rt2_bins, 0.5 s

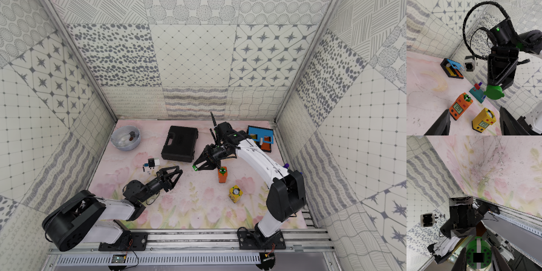R 253 -24 223, -21 81 -55, -45 -58 -68, 29. L 241 66 200, 55 -82 16, -71 -35 62, 58. Camera -106 -40 878, 63 -1 -78, -1 -100 1

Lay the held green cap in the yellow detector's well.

0 113 89 116 66 113 97 204 128 128 128 128 128 128 93
